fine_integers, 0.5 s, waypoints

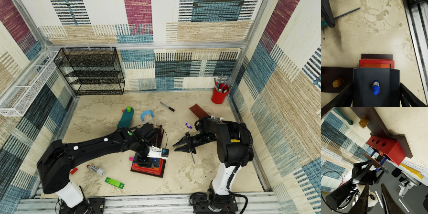R 230 -141 124, -17 94 -29, -73 -32 -60, 22. L 181 -26 107, -6 -40 -92, -98 22 -3, 72. Camera -122 -65 881, 63 0 -77, -3 -100 -2
23025,-14087,12410,-18148,6704,7289,2187,18062,-2580,10694,17518,-21980,4008,7170

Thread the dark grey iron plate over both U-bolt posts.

23006,-14081,12419,-18125,6713,7297,2170,18071,-2767,8117,17378,-21965,3977,3077
